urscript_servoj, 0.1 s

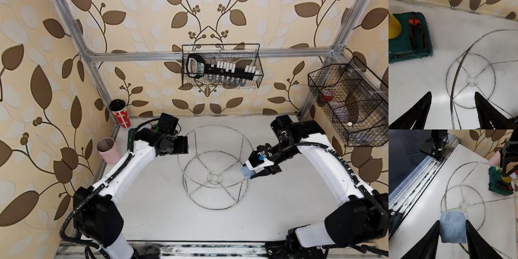R joints 6 82 81 -86 -45 -106, 224 -161 250, -5 71 -70, 93 30 23, 43. L joints -29 98 91 -52 0 -23, 379 94 215, 45 -26 -85, -15 -97 21, 71. Camera -107 42 879, 66 -3 -75, -9 -100 -4
servoj([0.1000, 1.4372, 1.4054, -1.4968, -0.7941, -1.8452]) # right
rq_move(136) # right
servoj([-0.5130, 1.7091, 1.5888, -0.9149, -0.0064, -0.4094]) # left
rq_move(60) # left

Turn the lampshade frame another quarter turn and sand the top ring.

servoj([0.1058, 1.4262, 1.3961, -1.4902, -0.7899, -1.8339]) # right
rq_move(255) # right
servoj([-0.6093, 1.5833, 1.4553, -0.9120, -0.2006, -0.7705]) # left
rq_move(58) # left
